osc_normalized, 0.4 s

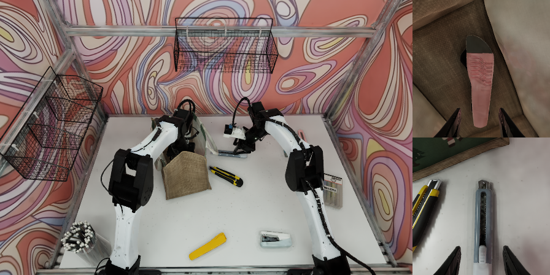R 500 -73 55, 3 54 -84, 99 -11 -4, 50. L 425 145 78, 10 -11 -99, -14 -99 9, 43. Camera -117 60 888, 63 0 -77, 0 -100 0

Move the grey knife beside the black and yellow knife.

[-0.004, 0.037, -0.127, -0.005, -0.002, -0.005, -0.11, 0.030, 0.035, 0.369, 0.147, -0.056, -0.039, 0.05]
